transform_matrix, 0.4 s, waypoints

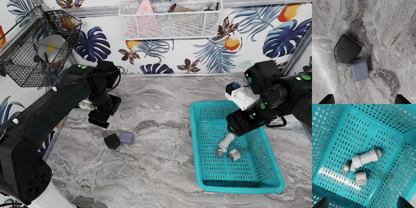R 314 -211 194, 26 11 -96, 47 -88 3, 78. L 345 250 168, 14 13 -98, 96 -27 10, 68. Camera 0 -4 692, 61 12 -78, 8 -99 -9
right matrix: 0.840 0.475 0.263 0.314 0.462 -0.880 0.111 -0.211 0.284 0.029 -0.958 0.194; gripper: 0.078
left matrix: 0.253 0.958 0.136 0.345 0.953 -0.271 0.133 0.250 0.165 0.096 -0.982 0.168; gripper: 0.068

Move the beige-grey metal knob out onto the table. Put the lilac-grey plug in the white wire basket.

right matrix: 0.870 0.488 0.072 0.288 0.487 -0.873 0.036 -0.223 0.080 0.003 -0.997 0.150
left matrix: 0.156 0.987 0.029 0.339 0.987 -0.157 0.045 0.227 0.049 0.022 -0.999 0.121
